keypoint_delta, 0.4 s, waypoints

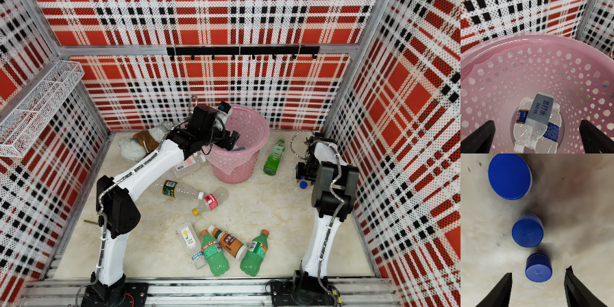R 322 844 538, 0 100 2, 98 0 -21, 54. L -12 616 616, 50 53 69, 81 0 -59, 88. Camera 878, 0 77 64, 100 0 0

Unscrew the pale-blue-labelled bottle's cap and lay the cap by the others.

R498400477495500502505500502 L421457391510478508502478512
